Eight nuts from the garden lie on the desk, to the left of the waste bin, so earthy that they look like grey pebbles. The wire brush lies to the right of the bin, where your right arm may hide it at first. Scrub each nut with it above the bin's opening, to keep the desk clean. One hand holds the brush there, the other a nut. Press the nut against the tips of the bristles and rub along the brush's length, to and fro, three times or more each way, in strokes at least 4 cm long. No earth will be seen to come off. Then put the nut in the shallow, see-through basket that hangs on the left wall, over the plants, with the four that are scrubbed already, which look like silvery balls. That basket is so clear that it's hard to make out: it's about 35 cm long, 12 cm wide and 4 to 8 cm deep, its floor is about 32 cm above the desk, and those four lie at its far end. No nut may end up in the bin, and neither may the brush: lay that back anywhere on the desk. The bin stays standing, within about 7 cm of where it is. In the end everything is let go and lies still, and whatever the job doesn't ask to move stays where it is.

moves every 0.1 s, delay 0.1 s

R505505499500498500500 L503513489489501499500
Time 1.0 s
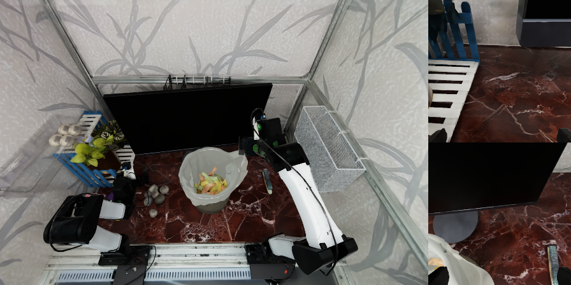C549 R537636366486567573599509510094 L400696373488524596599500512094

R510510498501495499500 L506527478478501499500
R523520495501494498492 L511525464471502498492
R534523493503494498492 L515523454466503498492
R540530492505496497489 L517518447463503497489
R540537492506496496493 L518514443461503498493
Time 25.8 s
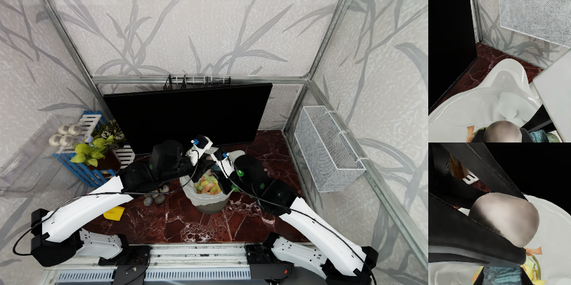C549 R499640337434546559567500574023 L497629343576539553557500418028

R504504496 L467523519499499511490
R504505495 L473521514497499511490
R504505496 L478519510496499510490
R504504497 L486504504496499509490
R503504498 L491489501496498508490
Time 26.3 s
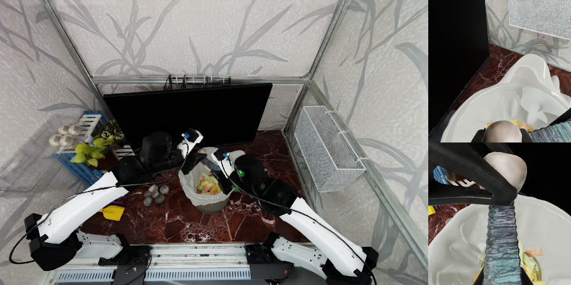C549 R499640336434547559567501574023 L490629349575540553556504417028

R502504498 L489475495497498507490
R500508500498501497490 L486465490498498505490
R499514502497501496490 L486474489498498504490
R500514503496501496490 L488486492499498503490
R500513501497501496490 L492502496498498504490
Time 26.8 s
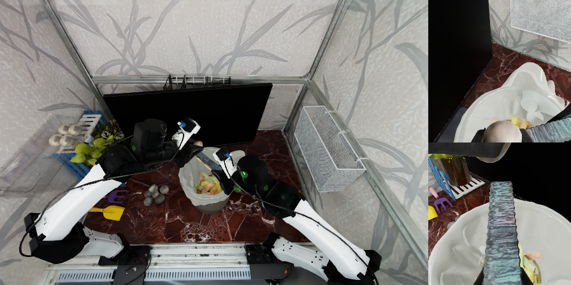C549 R500638335433544560567501575023 L487618347573543553557505418028

R501511500497500497490 L495507498498499504490
R502509499498500497490 L497502499
R502507500498501498490 L498500499
R501506499 L498498499
R501505500 L499496499
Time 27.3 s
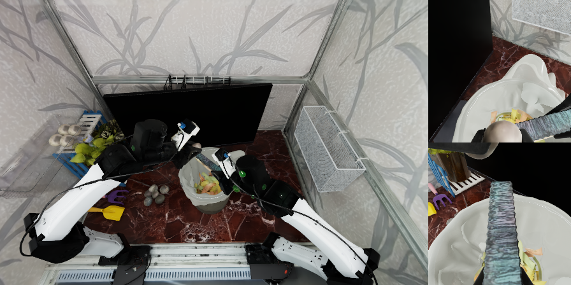C549 R500639335434546559567501574023 L486621347570548553558505419028

R501503500 L499495499
R500503500 L500494499
L500495499
L500496499
hold
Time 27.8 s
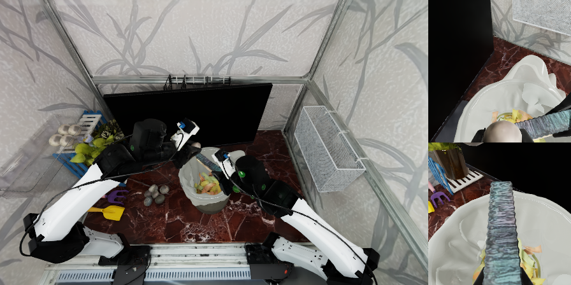C549 R500640335435547559567500574023 L486620347570547553558505419028

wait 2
L478500502499487500490
L456501504499475500490
L427500499499463500490
L407499495498455500490
L400499493498452499490
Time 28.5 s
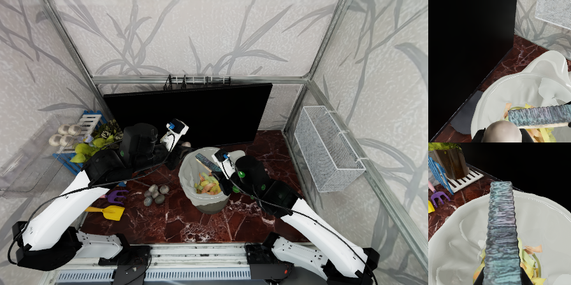C549 R500641335435548559567500574023 L474618346557547567574507433028

L400503493498450500490
L403510495497451501490
L406513497496452501490
L407512500497453501490
L407508501498453500490
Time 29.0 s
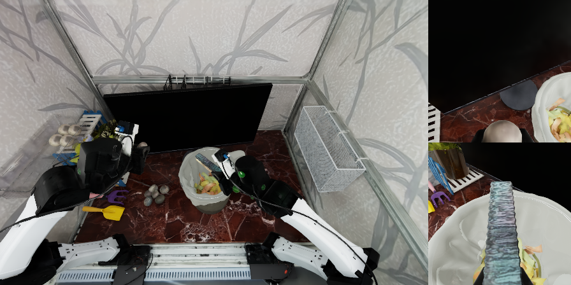C549 R500641335435548559567501574023 L439614342515544589598505481028

L408504502500454499490
L411502502501455498490
L412503504502455498490
L413503506502456499490
L414506508502456499490
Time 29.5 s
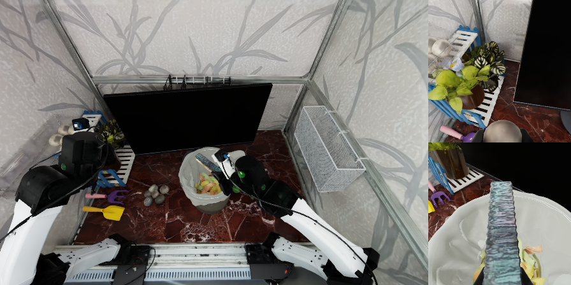C549 R500641335435548559567501574023 L402614344463543582592503540028

L416507511502456499490
L425510515502459499490
L430511516501462499490
L444506512503470500490
L455502506504476500490
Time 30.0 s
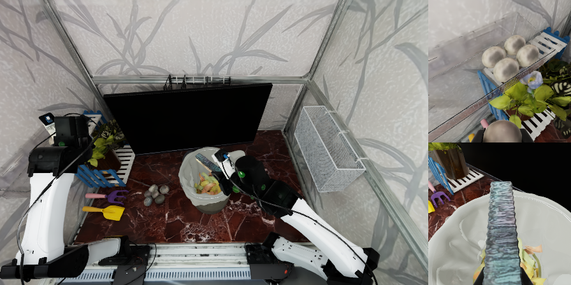C549 R500641335435548559567501574023 L370619349426546548557506582028

L474496499505485501490
L485495497505491501490
L493497497503494501490
L494498497503495501490
L494499497502495501490
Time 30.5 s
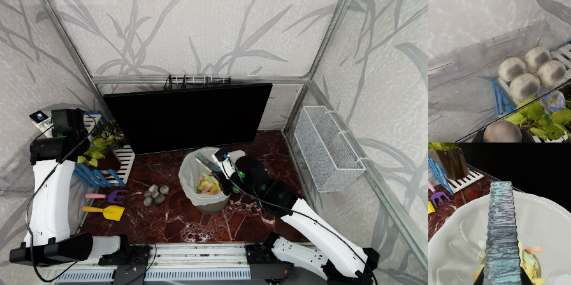C549 R500640335435547559567501574023 L363619350420545539546504589028

L494499497502496501490
L495500497501496500490
L497501498
L499502500
hold
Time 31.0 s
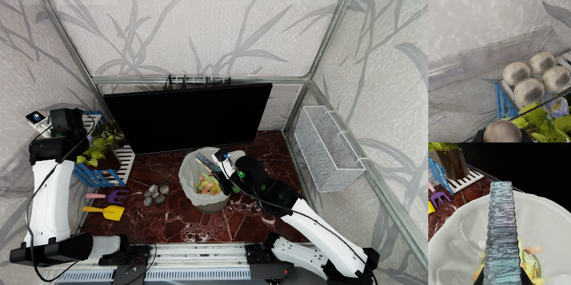C549 R500640335435547559567501574023 L361619350418544537542502591028

hold
hold
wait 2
L486500499500493501490
L471499499501484502490
L452503502501476501490
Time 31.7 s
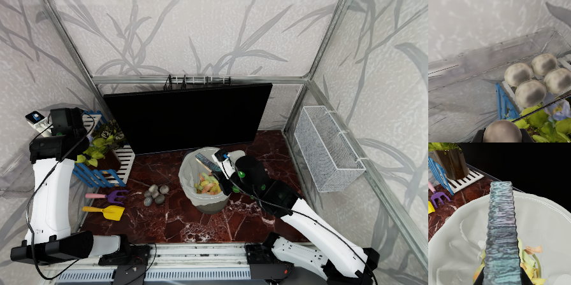C549 R500640335435547559567501574023 L359619350417543534539502592028

L442508506501471500490
L447521506500477495490
L457531505499484490490
L473535501499493487490
L483533501500498486490
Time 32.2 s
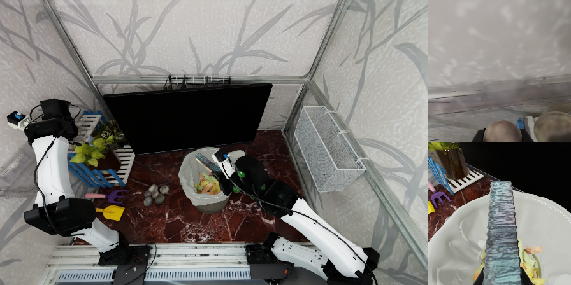C549 R500640335435547559567501574023 L336626352413548504507503600028

L492528505500501488490
L495525509499502489490
L498520510499502492490
L500513507499502495490
L502507503500502497514
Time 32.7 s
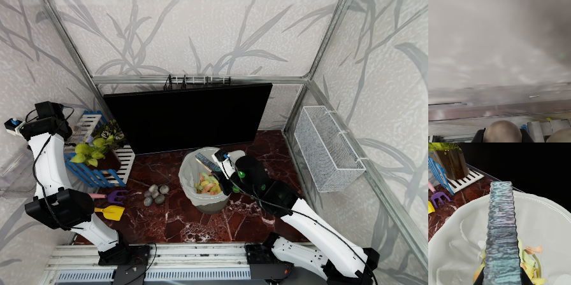C549 R500640335435547559567501574023 L332633353417556503506503600028

L502504501500501498511
L502504501500501498510
L502503501
L502503501
L502503501
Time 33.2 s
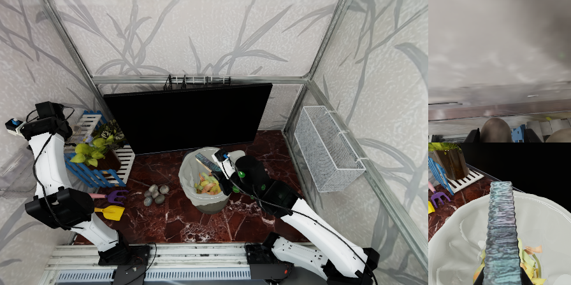C549 R500640335435547559567501574023 L332634354417556503506503600038

L502503501
L502503501
L502502501
hold
hold
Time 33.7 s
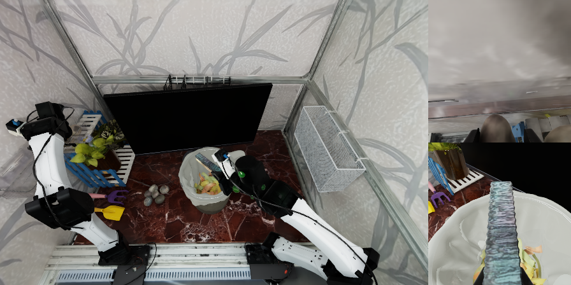C549 R500640335435547559567501574023 L333634354419558504507502600038

L503488498500499505500
L506477496499498510500
L520465493500501514500
L533455491501504517500
L553464481502512510500
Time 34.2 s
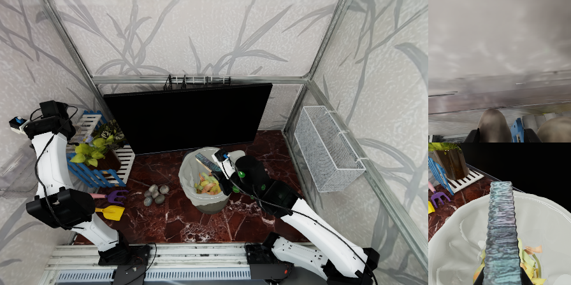C549 R500640335435547559567501574023 L336631355416554506509504600038

L565479472501517503500
L571499468498521497500
L572513470496523493500
L570528478495524490506
L567536483494524488506
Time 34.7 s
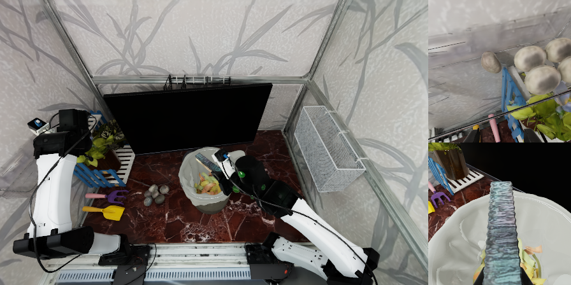C549 R500640335435547559567501574023 L365626346421553531536500593039

L564545490494524488505
L562549495494524489500
L558555500494523490500
L555556505496522490500
L551559511497521490500
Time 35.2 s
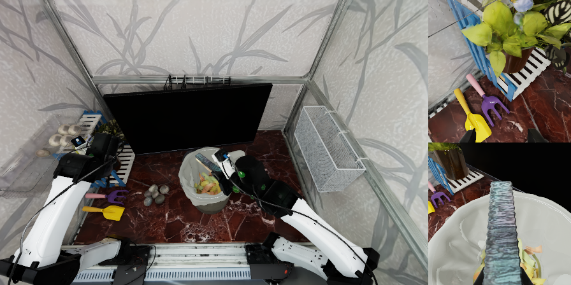C549 R500640335435547559567501574023 L391645343444567548567503574044

L550559515499521490500
L548559517499521491505
L549558518500521492505
L547558518500521493500
L546559518500520493500
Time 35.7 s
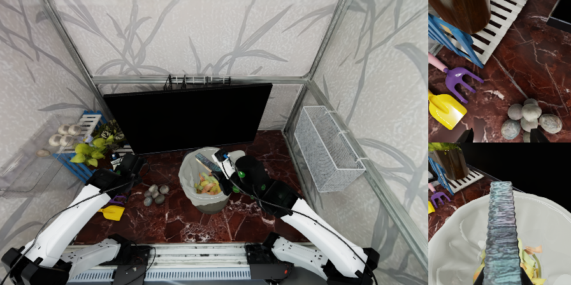C549 R500640335435547559567501574023 L409673344465578552584502554049

L539558515500517494500
L533556513500515496500
L523546508500512498500
L516537504499509500500
L511519505501506500500
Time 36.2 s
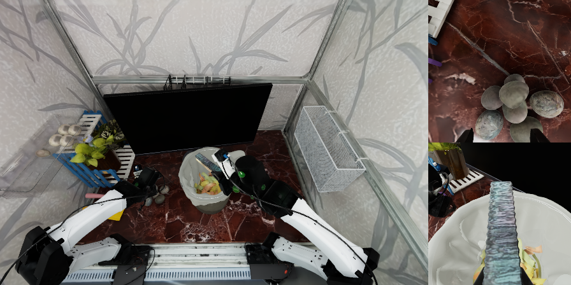C549 R500640335435547559567501574023 L420700344477584550593503538049

L508507506502504500500
L505500506503503500500
L503500504503503500500
L502500503502503501500
L502501502501503501500
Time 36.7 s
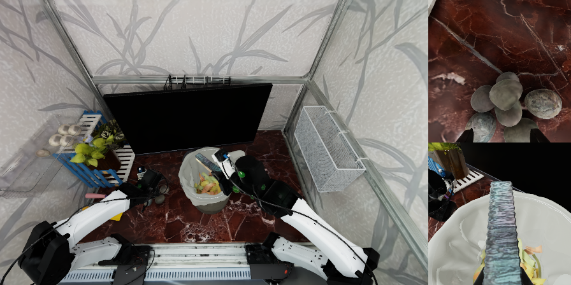C549 R500640335435547559567501574023 L422701345479583551593501536049

hold
hold
hold
hold
hold
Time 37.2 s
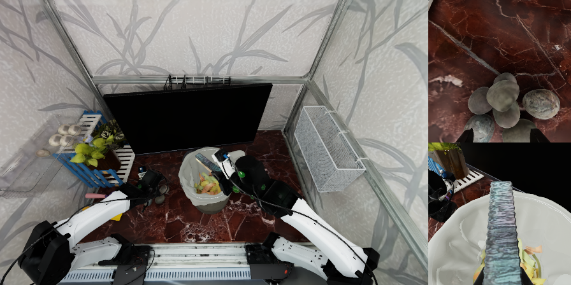C549 R500640335435547559567501574023 L422702346480583552594502534049

hold
L497500500499491500510
L494501500497483499510
L493500502495473498505
L492496505495465497500
L491494506496461496500
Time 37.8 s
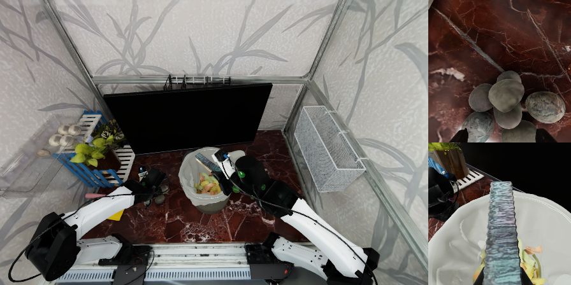C549 R500640335435547559567501574023 L423703347473586544587502549058

L489495504495459497500
L488497501495459497500
L486497500494458497500
L487498501495459496500
L489500501495460495500
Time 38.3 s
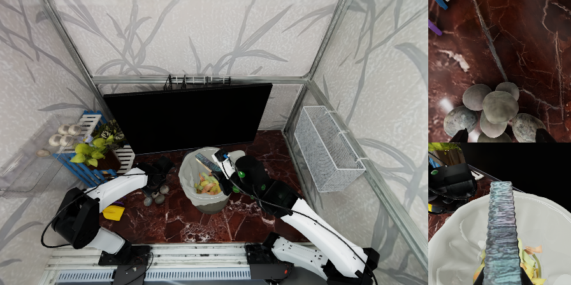C549 R500640335435547559567501574023 L422702352464589528561500579058

L490511500496469496500
L490520498497478497500
L491526494496487499500
L493529494497492499500
L495526494497495500500
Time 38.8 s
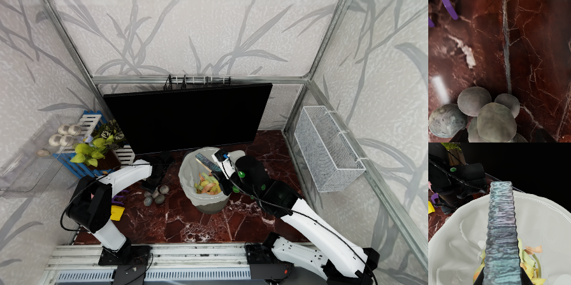C549 R500640335435547559567501574023 L420708354462591516537499593058

L496522494497495500500
L496515497497496500500
L496511497497496500500
L495508496497496501500
L494506494496496501500
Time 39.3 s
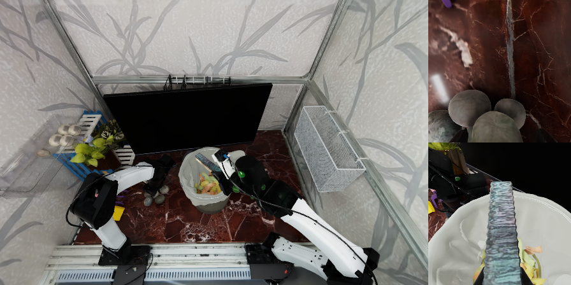C549 R500640335435547559567501574023 L420713354462591516536499593058

L494505493496496501500
L494505492496496501500
L494505492496496501500
L495504493496497501500
L496503493496498501500
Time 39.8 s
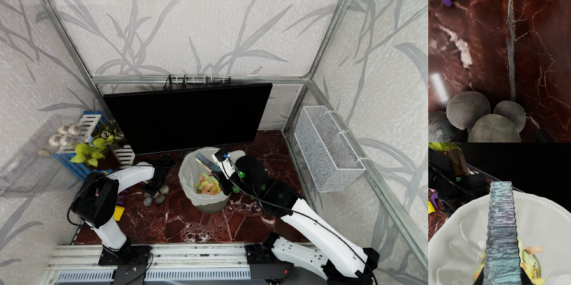C549 R500640335435547559567501574023 L420714354462591515534499594058

L497501494497499501500
L498500496
L499499498
hold
hold
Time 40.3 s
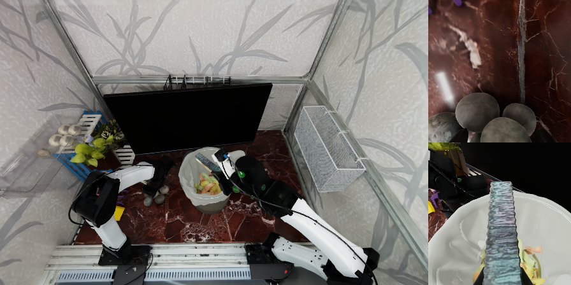C549 R500640335435547559567501574023 L419715353461591511532502595058

hold
hold
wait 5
L500499501501500500460
L500499501501500500460
L500499501501500500460
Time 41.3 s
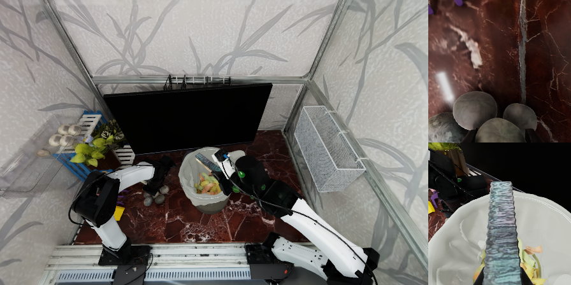C549 R500640335435547559567501574023 L419715353461591511532502595040

L500499501501500500461
L500499501501500500461
L500499501501500500461
L498489499499502501490
L496478497497503502490
L497463495499514504490
L499451495501525505490
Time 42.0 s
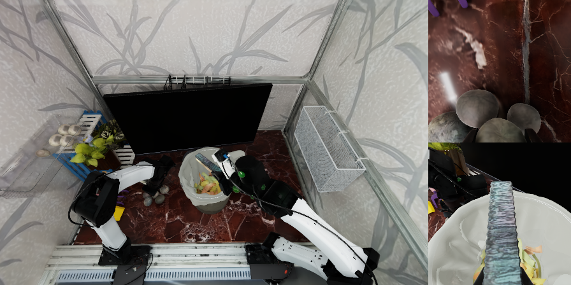C549 R500640335435547559567501574023 L418713352460591510533504594039

L500449491503535507490
L501454487504540509490
L500468483503535509490
L498477484502529508490
L498487492501519506490
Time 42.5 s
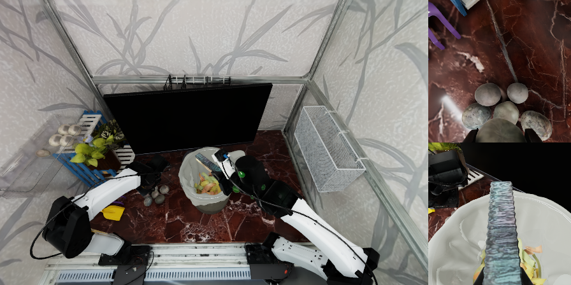C549 R500640335435547559567501574023 L419696348465589530564499577039

L499493498500511505490
L500498501500507504490
L500499502500505503490
L500499502501504503490
L500499502501503503490
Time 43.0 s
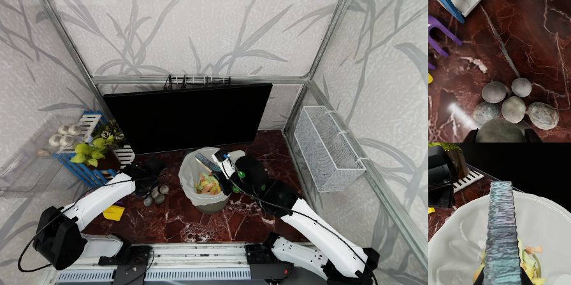C549 R500640335435547559567501574023 L418693345466588533572501569039

L500499502501502502490
L501499503
L500499502
L501499502
L501499502
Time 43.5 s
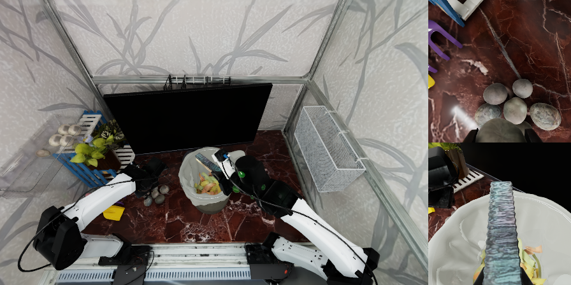C549 R500640335435547559567501574023 L418693346465587534574503567039

hold
hold
hold
L504485498499511503490
L508470495499521505490
L516444494501533506490
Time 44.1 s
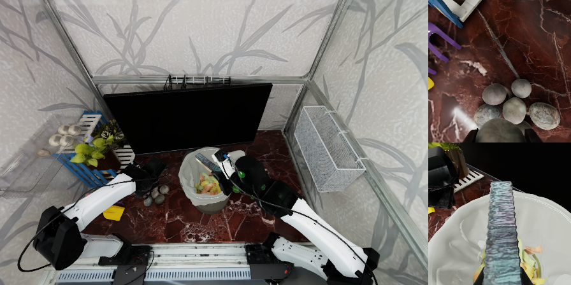C549 R500640335435547559567501574023 L419692346466587536577504564039

L521424495504541505490
L524416494506545504490
L525419492505546504490
L528424489504547503490
L532426489504548501490
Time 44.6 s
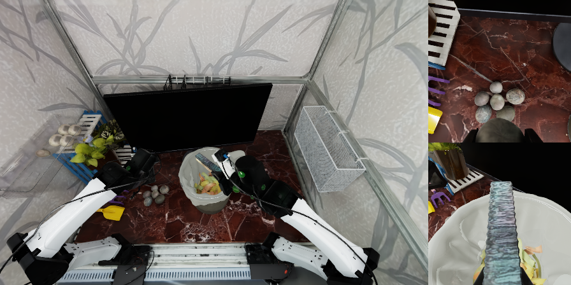C549 R500640335435547559567501574023 L428662346486580558598502521039

L538428488506548499490
L543428488507548497490
L552432491509547495490
L560435493511546493490
L573445494513542490490
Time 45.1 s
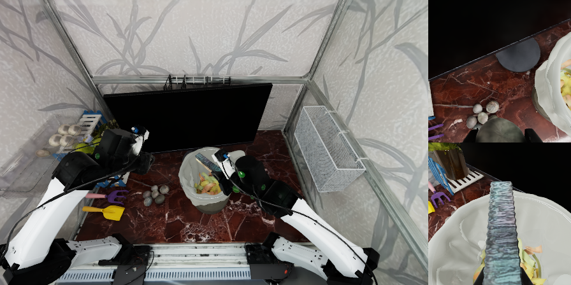C549 R500640335435547559567501574023 L444628345526570567593500463039

L582449494516539487490
L590461495516535485490
L594466498517530482490
L588476500515525481490
L581484501513522482490
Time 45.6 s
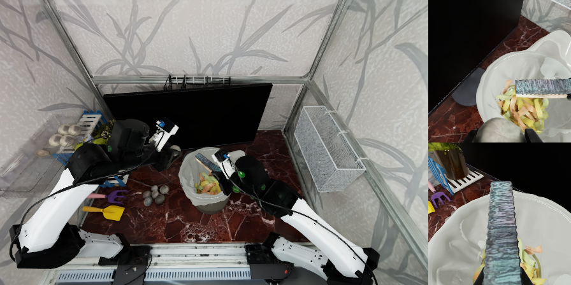C549 R500640335435547559567501574023 L475619342559556557570499428039

L561496505509515485490
L548502507507511488490
L531506506504507491490
L523507505503505493490
L517499503503505493490
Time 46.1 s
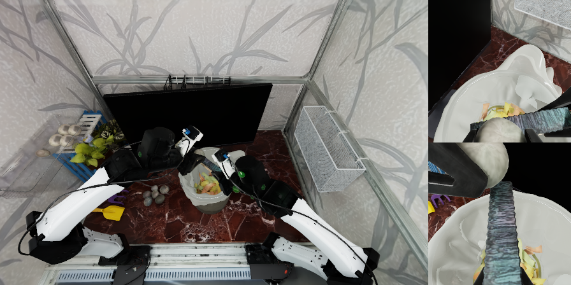C549 R500640335435547559567501574023 L489627344567552553563499422039

L514492501503505493490
L511485500503504492490
L511485499503504493490
L510486499503504493490
L509487498502504494490
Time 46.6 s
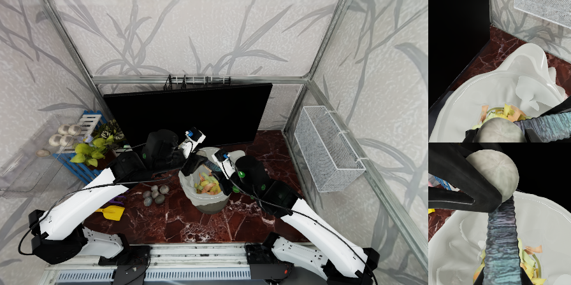C549 R500640335435547559567501574023 L490629345568551553562499422039

L508489498502504494490
L506492498501503496490
L503495499
L501498500
hold
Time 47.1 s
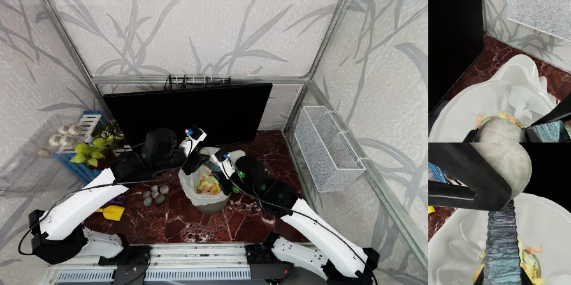C549 R500640335435547559567501574023 L493626344573546551559497419039

hold
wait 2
L494507507
L489513513
L487518514
L487515511
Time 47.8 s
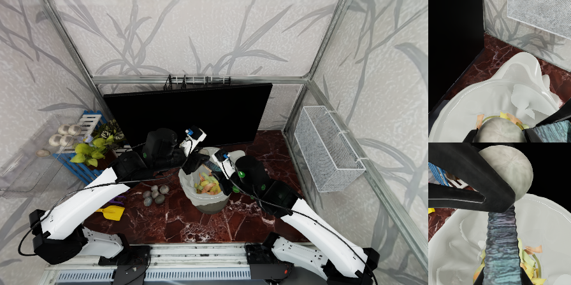C549 R500640335435547559567501574023 L492630347572548551559496419039

L493509501502501498490
L496509496503501498490
R500498501 L508512486
R500498501 L520515476499500500490
R500497502 L528513471496500500490
